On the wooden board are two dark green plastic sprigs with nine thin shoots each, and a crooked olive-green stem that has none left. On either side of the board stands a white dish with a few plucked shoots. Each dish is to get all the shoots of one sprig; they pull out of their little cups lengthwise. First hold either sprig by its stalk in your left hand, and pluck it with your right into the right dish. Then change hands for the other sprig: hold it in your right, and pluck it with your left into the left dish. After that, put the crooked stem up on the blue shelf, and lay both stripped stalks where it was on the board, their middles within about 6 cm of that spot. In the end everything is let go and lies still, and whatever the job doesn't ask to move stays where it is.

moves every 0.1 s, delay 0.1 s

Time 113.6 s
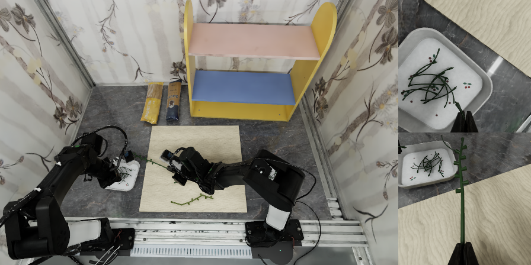C558 R462706339426557535541497591003 L413704327524597506554492416003

L497529529503499501498
L502532530501499501498
L502528522500499501498
L501511507500498501515
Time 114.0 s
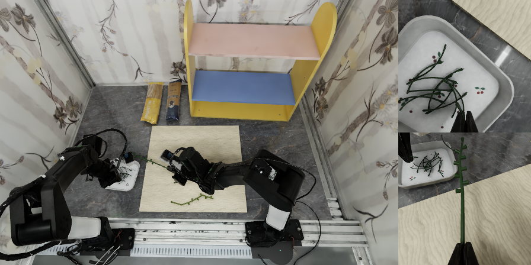C558 R462706339426557535541497591003 L412712331524597505554491416003

L501501496497499501515
L501480492496499501511
L501462490496500501500
L505443504503506501500
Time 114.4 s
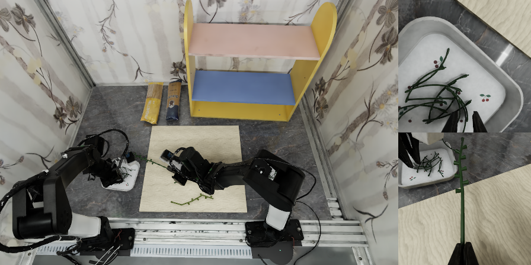C558 R462706339426557535541497591003 L412713332524597503554489416016

L510433516509512501500
L522449541516522502500
L531467560521529503500
L530484555517526503500
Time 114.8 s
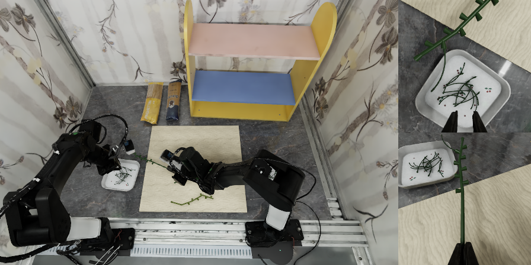C558 R462706339426557535541497591003 L416696341524596513542501409016

L524490546514520502500
L509501520505509501500
L498513501497502501500
L496512495495499500500
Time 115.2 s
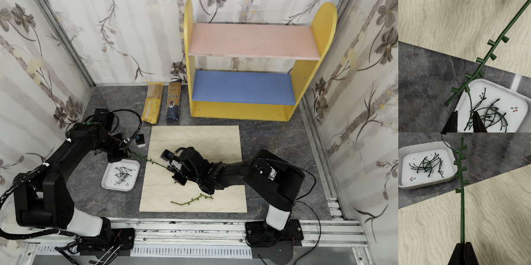C558 R461706339426557535541497591003 L423696352525595516524510404016

L497509496496499500500
L498502498
hold
hold
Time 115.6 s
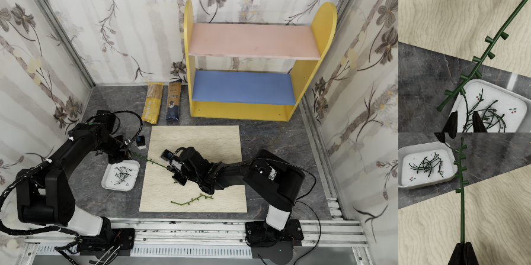C558 R461706339426557535541497591003 L422699351525596513525507403016

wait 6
L500507498497500500500
L500515497493500500500
L500519496492500500500
L500519495492500500500
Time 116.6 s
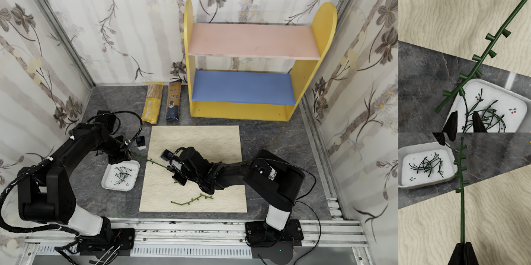C558 R461706339426557535541497591003 L422701350525596510525503403016

L500510497495500500500
L500506498
L500503499498500500484
L500502499499500500484
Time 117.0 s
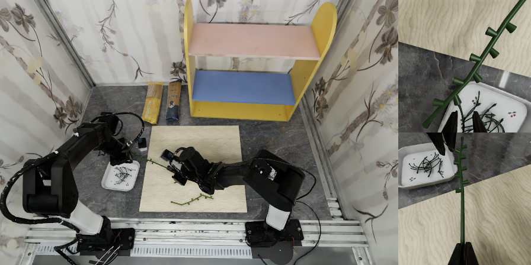C558 R461706339426557535541497591003 L422705350525597505525499403011

L489497482498503500495
L480492463496507500500
L465490444495507499500
L456486434497507499500
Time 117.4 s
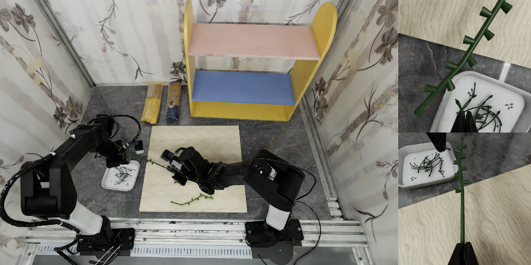C558 R461706339425557535541498591003 L415704343525597502524496403003

L460490449500503500498
L468495466501501501498
R501501500 L493518497503499502498
R502501499500500498497 L511538519503498502498
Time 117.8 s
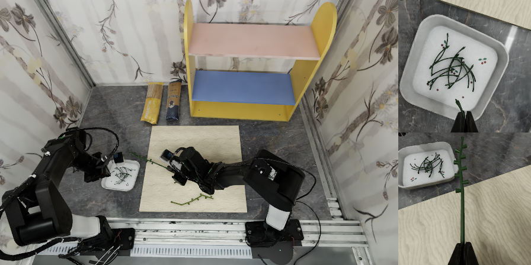C558 R461706339425557535541498591003 L403703332525597505527498404003

R505491501500496498497 L518541519502499501498
R509481502500493498497 L514534516501499501498
R526486509500491497497 L505515506501498501515
R541492513500489497497 L502504499499499501515
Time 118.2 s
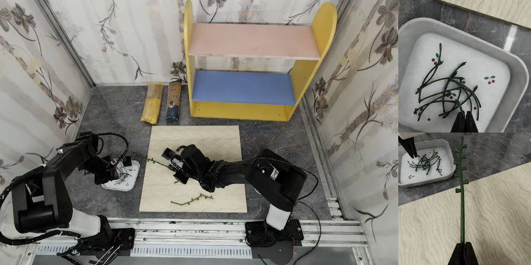C558 R464703342425558534539497592003 L408714334525597503525496403005

R548516521500490496497 L502485495497499501512
R550538522499491495497 L503469492497499501500
R534545510498493495497 L504450492
R518542500497495497497 L506436493500498500500
